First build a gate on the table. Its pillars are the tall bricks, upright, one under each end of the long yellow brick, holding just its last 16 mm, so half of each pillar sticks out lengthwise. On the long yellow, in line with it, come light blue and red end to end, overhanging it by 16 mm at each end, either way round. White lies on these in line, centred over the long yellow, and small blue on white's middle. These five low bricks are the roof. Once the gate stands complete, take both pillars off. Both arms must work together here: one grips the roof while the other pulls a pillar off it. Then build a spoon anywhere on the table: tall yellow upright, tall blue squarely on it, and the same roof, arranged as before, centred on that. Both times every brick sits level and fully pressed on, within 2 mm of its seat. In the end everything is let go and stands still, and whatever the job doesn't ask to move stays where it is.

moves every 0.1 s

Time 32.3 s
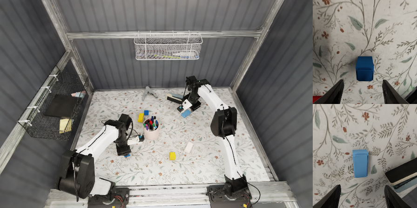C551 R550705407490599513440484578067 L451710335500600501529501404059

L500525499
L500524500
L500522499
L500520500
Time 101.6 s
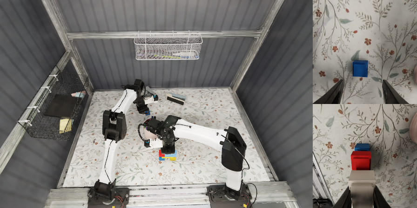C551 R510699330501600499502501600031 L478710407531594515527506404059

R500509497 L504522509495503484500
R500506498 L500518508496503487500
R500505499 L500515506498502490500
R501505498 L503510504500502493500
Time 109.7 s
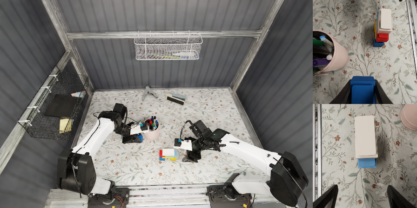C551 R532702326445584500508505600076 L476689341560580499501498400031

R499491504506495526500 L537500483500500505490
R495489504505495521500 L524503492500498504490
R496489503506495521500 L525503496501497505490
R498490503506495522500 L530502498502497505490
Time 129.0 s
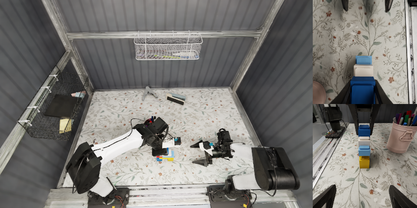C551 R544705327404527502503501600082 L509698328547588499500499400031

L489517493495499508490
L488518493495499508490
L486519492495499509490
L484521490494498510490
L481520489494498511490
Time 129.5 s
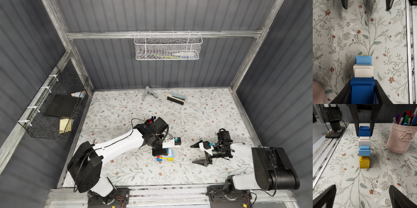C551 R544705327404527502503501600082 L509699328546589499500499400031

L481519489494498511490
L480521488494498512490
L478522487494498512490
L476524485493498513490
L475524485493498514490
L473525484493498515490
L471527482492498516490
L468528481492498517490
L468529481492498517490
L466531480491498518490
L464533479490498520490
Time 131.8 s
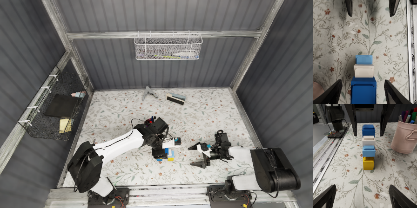C551 R540708323404527498499504600082 L509700328546589499500499400065

R459511512 L498501499
R466506521503504501500 L498492499500500496500
R474500523505506502500 L499484500500500492500
R485494523507506503500 L495477499500500484505
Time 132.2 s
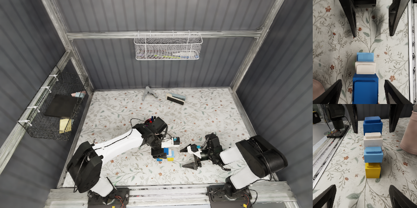C551 R530712324404528495497507600082 L507699329547588499502498400066

R492493517506505502500 L492470497500501478505
R496494511505504501500 L484475496500502473507
R497497507503503500500 L481480497501503471500
R497498505503502500500 L477489496501505470505
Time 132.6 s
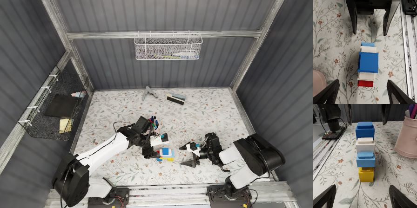C551 R529711327404527499500504600082 L498696329563577501506496400074

R498498504503501500500 L477491495502506469500
R498499503 L482495495504507468505
R499500502 L486498494505508467500
L495502494507509469506
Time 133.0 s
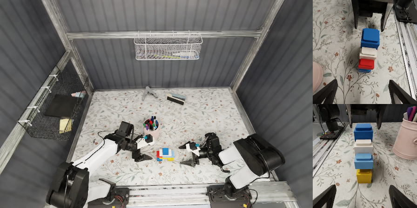C551 R528711328404527500501502600082 L487701329580560501508492401080

L502502496507508471500
L506502497507508475500
L507496499507506480500
L506494501508505483500
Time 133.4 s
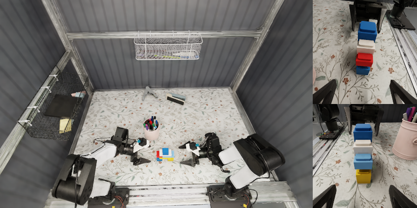C551 R528711328404527500501502600082 L487706328589545500504493400083

L506494501507504485500
L505498499505504487500
L504499498504503488500
L503497499503503488500
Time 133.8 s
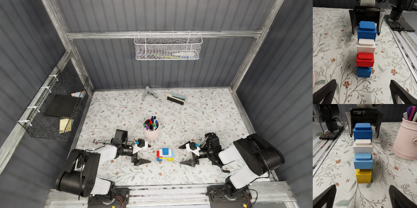C551 R528711328404527500501502600082 L487708328593537500502496400083

L503497499503503489500
L503498499502503489500
L503496497502503491500
L502493497501502493500
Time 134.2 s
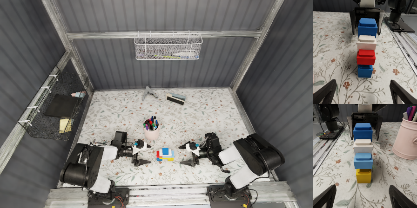C551 R528711328404527500501502600082 L487710329595532500501497400083

L503490497501502494500
L502491497500502494500
L502492496500502495500
L502493495500502495500
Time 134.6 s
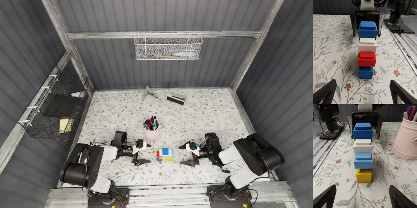C551 R528711328404527500501502600082 L487709329595530500501498400083

L502494495499502496500
L501495497500501497500
L501496499
L501498500
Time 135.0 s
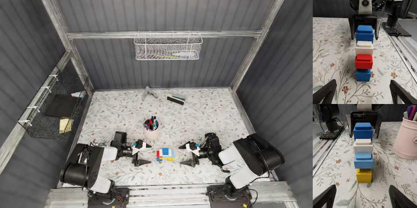C551 R528711328404527500501502600082 L488708328596527499500497400083

hold
hold
hold
hold
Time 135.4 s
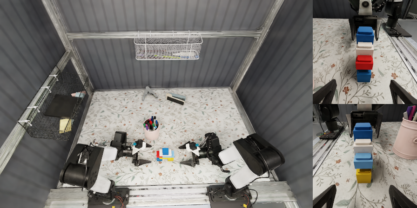C551 R528711328404527500501502600082 L488707328596527499500498400083

R493506500 L510503500
R485512500 L521505500500501500500
R479515501501500501500 L527506501
R478509507503502501500 L526507506
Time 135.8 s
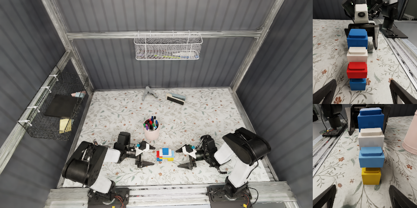C551 R525716325404529495497507600082 L492708326597525495496497400083

R482500512506503502500 L518504511502496502500
R484495514507504503491 L516503512502495502489
R487496511505504502491 L515503511502495502489
R489499508503504501495 L514505509501496502494
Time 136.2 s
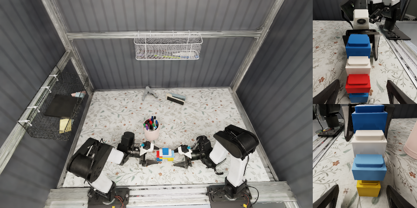C551 R519718326404528495496504600073 L498708326597525495495497400073

R491499507502504501500 L512505509501496502500
R494499507502504501500 L509505509501496502500
R494499507502504501495 L509505509502496502495
R494498506502503501495 L510505508502496502495
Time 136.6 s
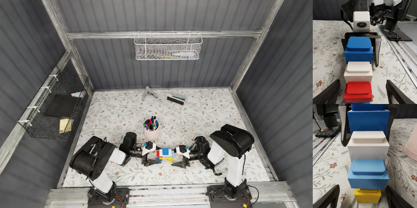C551 R517718326404528496497503600070 L501709326597525495496497400070

R493498506502503501500 L511505508502497502500
R494499505501503501500 L509504508502497502500
R497499505501503501500 L506504509502496502500
R499498505501503500500 L505503510502496502500
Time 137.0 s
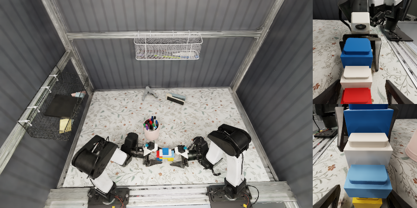C551 R515719326404527496497503600069 L503709326596526495496496400068

R500497505501503501500 L504503510502496502500
R500497505501503501500 L503503509502497502500
R500497504 L503503509502497501500
R500498503 L503502507502498501500
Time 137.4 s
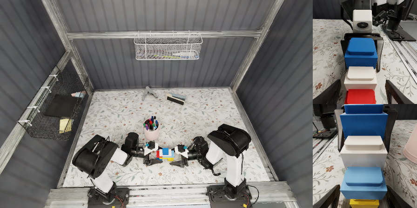C551 R515718327404527498498502600069 L503710327596527497498497400068

R501499502 L502502505
L501500503
hold
R501502499
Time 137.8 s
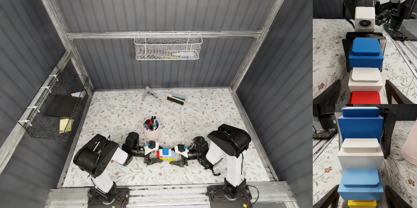C551 R515718328404526499499502600069 L504710329596527498499498400068

hold
hold
hold
hold
hold
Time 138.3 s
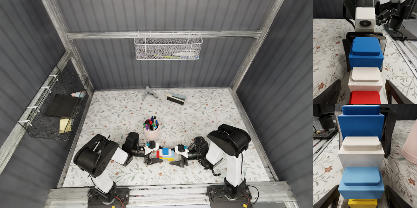C551 R515718328404527499500502600069 L504710328596527498499498400068

R500500500500500499460 L500500500500500500460
R500500500500500499460 L500500500500500500460
R500500500500500500469 L500499500500500500469
R500499500501500500486 L500499500500500500486
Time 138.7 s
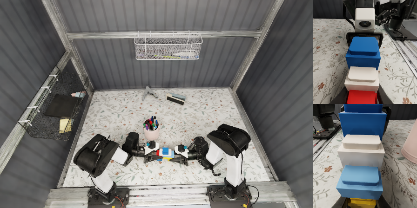C551 R515718328404527499500502600032 L504710328596527498499498400032

R500499500500500500487 L500499500500500500487
R500499500500500500487 L500500500500500500487
R500499500500500500487
R500495500 L500496500
R500491500 L500492500
R500486500 L500486500
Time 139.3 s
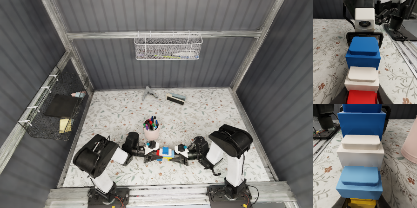C551 R515717328404528500500503600032 L504709329596527498499498400032

R500481499 L500482499
R500484499 L500482499
R500489499 L500485499
R500499498 L500489499
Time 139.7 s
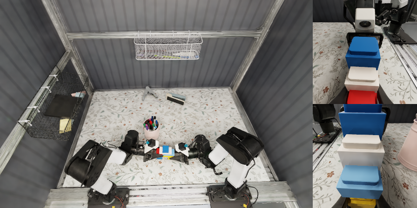C551 R515712328404527500501501600032 L504704329596527499499499400032

R500505498 L500491499
R500510498 L500492499
R500513499 L500492499
R501514499 L501491500
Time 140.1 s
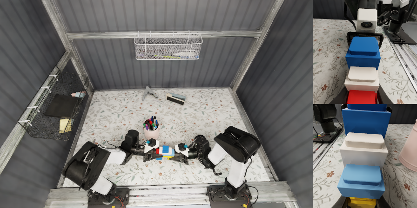C551 R515714328404526499499501600032 L503704328596529499500496400032

R501514500 L501488500502501498490
R501512501 L501489500502501498490
R500506502 L501491500
R499502503 L501493500
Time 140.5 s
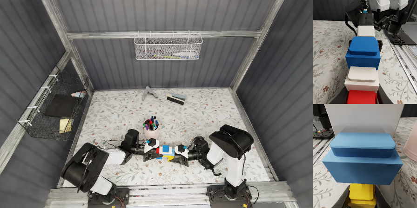C551 R515718327404528498499504600032 L503703329596529499500497400032

R499500503503500502490 L501493500
R499500503 L501493500
R500500502 L501493500
R500499502 L501494499
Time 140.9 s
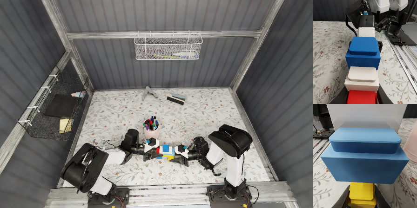C551 R515718327404528499499504600032 L504702329596528499500498400032

R500500502 L500496499
R500500502 L500498498
L500499498
hold
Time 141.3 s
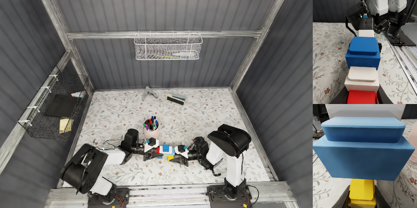C551 R515718327404527499500503600032 L504701329596528499499498400032

hold
R499499500500499500540
R499500500500499500540
R499500500500499500527
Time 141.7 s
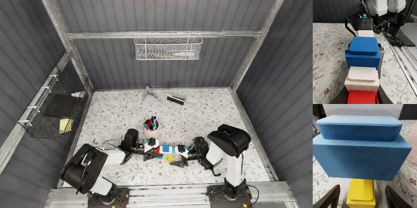C551 R515718327404527499499502600070 L504701328596528498499498400032

hold
hold
hold
hold
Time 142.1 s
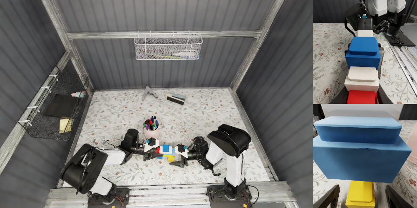C551 R515718328404527498499502600071 L504701328596527498499498400032

R501489499500500500505
R501477500500500500505
R497465501
R495462500
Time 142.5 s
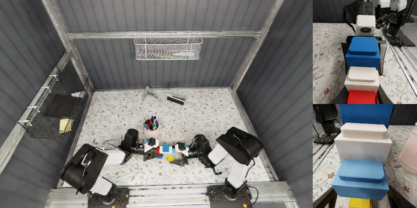C551 R514710328403525499499499600076 L504701328596527498499498400032

R491471499498500498491
R487478498496501497491
R486486498495502496490
R488490500495503496495
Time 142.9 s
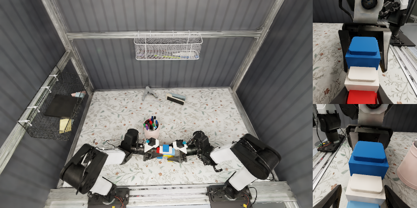C551 R510702327403525497496498600064 L504701328596527498499498400032

R493495502496504497500
R496497503497504498500
R498497503498503499500
R498496503
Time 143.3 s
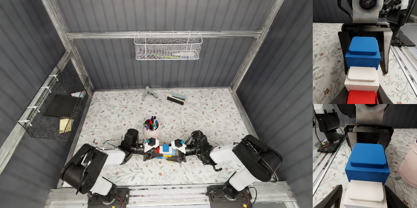C551 R509702327404528497497502600063 L504701328596527498499498400032

R498494503
R498493504
R498493504
R498495503
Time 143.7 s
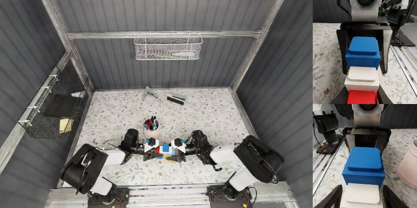C551 R509701328404527498499502600063 L504701328596527498499498400032

R499498501
hold
R500500500500500500460
R500500500500500500460
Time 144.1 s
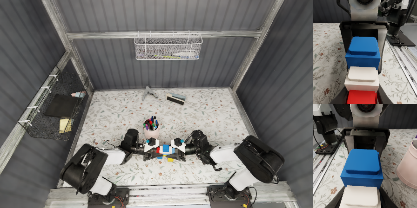C551 R509701328404527499500502600038 L504701328596528498499498400032

R500500500500500500474
R500500499501499500487
R500500499501499500487
R500500499501499500487
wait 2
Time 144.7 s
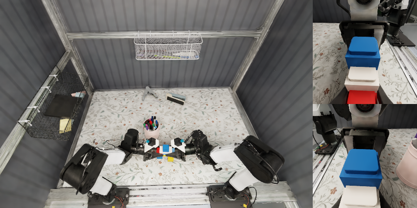C551 R509701328404527499500502600032 L504701328596528498499498400031

L500500500500500500539
L500500500500500500539
L500500500500500500526
R500498499
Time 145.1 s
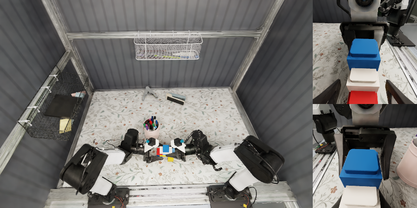C551 R509701328404528499500502600032 L504701328596527498499498400069

R499498500
R499498500
R499498500 L498508500
R499498500 L496514501
R499498500 L496515500
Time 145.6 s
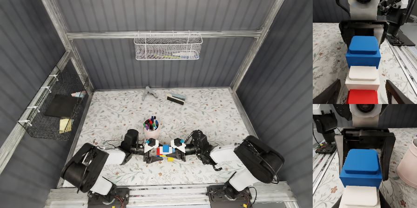C551 R509701328404528499499502600032 L503703328596528498499497400069

R500498500 L496516500500500500495
R500498500 L497512501502500499495
L497512501
L497511501
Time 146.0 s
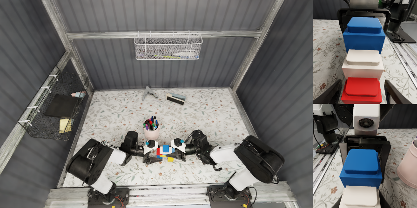C551 R509701328404528498499502600032 L503707328596528498499497400065

L497509501
L497509501
L497510501
L497509501
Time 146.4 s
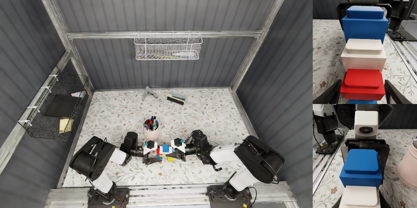C551 R509701328404527499499501600032 L502709328596527498499498400065

L498507500
L498504500
L498504499
L498505500
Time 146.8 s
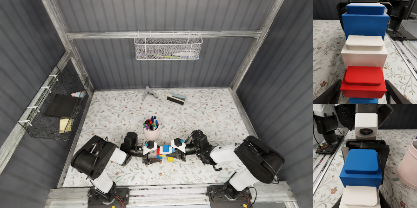C551 R509700328404527499499501600032 L502709328596527499499499400065

L498505499
L499504499
L499502499
hold
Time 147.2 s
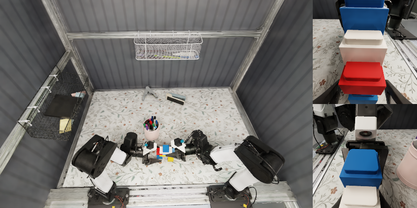C551 R509700328404527499499501600032 L501710328596527498499499400065

hold
L500501500499500500460
L500501500499500500460
L500500500499500500472
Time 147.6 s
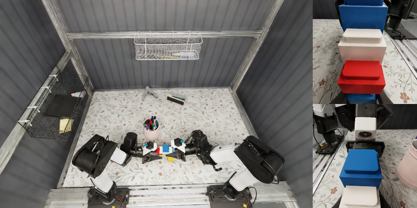C551 R509700328404527499499501600031 L501710328596527498498498400031

L500500501500500500487
L500500501500500500487
L500500501500500500488
R500497500 L500504501
R500493500 L500508501
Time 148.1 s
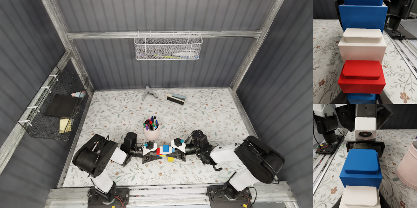C551 R509700328404528499499502600031 L501710328597526497497499400031

R500490500 L500512501
R499487501 L499516502
R509488509 L498518503498497503490
R519492517 L498515503499497503490
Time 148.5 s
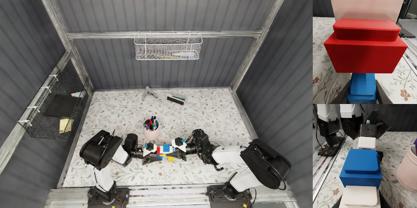C551 R510697328404526499499500600031 L501714327596526495496496400031

R530502525 L500506504502497501490
R534506526 L500503505503498501490
R531507521498497499490 L500502504503498501490
R527515518497496499490 L500501504502498501490
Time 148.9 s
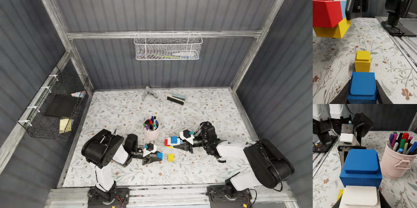C551 R521696339403526503503498600031 L501715327596526495496496400031

R525525518496495499490 L500501504502498501490
R523529517496496499490 L500501504502498501490
R522530517496496499490 L503488503
R521528517498496500490 L505475502
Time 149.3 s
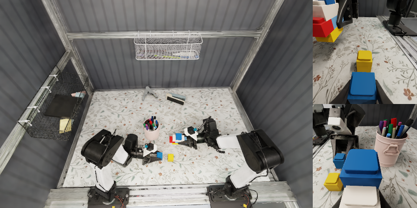C551 R528703347404527502502500600031 L501714328596527497498498400031

R516523513498496501490 L514467501
R512519506497496501490 L520468500
R507513498496496501490 L521481498496499502490
R504508496496497501490 L520493498494498503490
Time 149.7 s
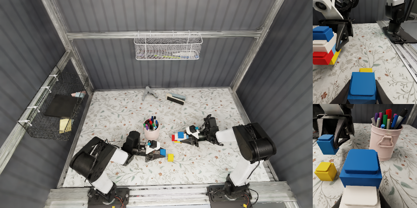C551 R531708351404527501500497600031 L506705328597526498497502400031

R503507496495498501490 L519497499495498503490
R502506495494499501490 L519497501496498501490
R502506496494499501490 L517498503497498501490
R502506496494499500490 L514499503
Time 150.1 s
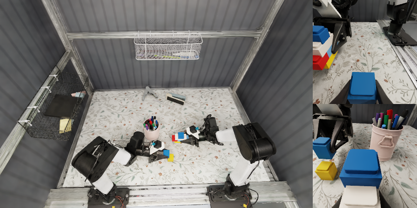C551 R531708351404527500499497600031 L511706327596528498498499400031

R502507496494499500490 L512497503
R502506497494500500490 L512495503
R501504498496500500490 L513496503
L514496502
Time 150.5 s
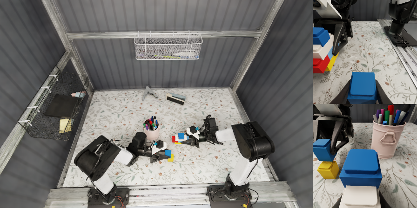C551 R532709350404527499499501600031 L513707328596529498499498400031

L513495502
L510494502
L508494503
L506494503
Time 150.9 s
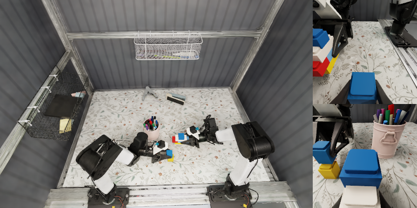C551 R532709350404527498499502600031 L515707328596529499499498400031

L506494502
L506494501
L506494501
L505495501
